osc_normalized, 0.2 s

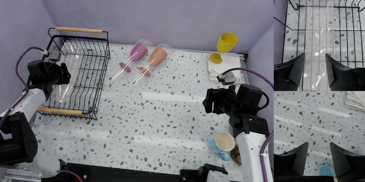R 299 -323 183, 74 14 -66, 18 -98 -1, 56. L 470 366 103, 82 -7 -57, -7 -100 1, 49. Camera 5 -14 867, 44 1 -90, 1 -100 0

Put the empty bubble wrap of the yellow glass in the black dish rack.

[0.000, 0.000, 0.000, 0.000, 0.000, 0.000, -0.31, -0.002, -0.005, -0.002, 0.002, 0.005, 0.000, -0.16]
